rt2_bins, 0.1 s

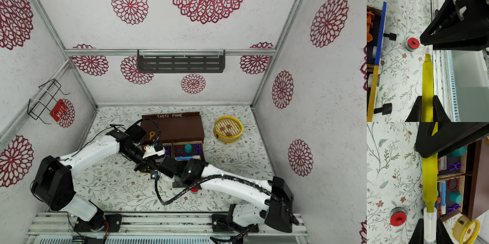R 172 -51 175, 47 20 -86, 87 1 49, 14. L 178 43 172, -36 -70 -62, -86 0 50, 14. Camera -139 -87 894, 64 1 -77, 0 -100 -1

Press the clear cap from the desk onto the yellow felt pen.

0 128 132 128 127 128 128 255 129 129 128 128 128 128 255
